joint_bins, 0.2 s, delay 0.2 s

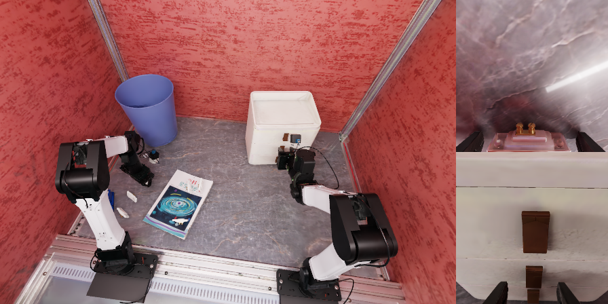R joints 10 92 39 37 1 1, 450 -230 164, 95 14 -29, 15 -99 1, 41. L joints 12 112 70 -49 0 40, 328 373 16, -1 0 -100, -48 -88 1, 79. Camera -114 -32 821, 62 4 -78, 10 -99 2

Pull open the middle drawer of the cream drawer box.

128 132 126 135 128 128 116 128 128 128 128 128 128 226
